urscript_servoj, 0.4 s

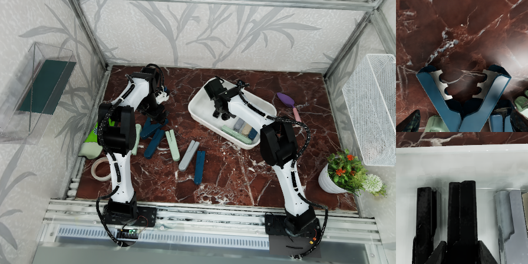R joints 35 137 116 -50 33 62, 483 -75 62, 53 -28 -80, -52 -85 -4, 30. L joints -5 122 99 -66 1 24, 409 266 52, 0 -1 -100, -48 -88 1, 94. Camera -134 45 950, 47 2 -88, 6 -100 1
servoj([0.6169, 2.3845, 2.0162, -0.8769, 0.5720, 1.0798]) # right
rq_move(174) # right
servoj([-0.0898, 2.1356, 1.7255, -1.1490, 0.0147, 0.4130]) # left
rq_move(1) # left

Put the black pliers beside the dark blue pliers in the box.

servoj([0.6347, 2.5565, 2.2434, -0.9898, 0.5666, 1.0951]) # right
rq_move(205) # right
servoj([-0.0895, 2.1683, 1.6476, -1.0370, 0.0139, 0.4129]) # left
rq_move(0) # left
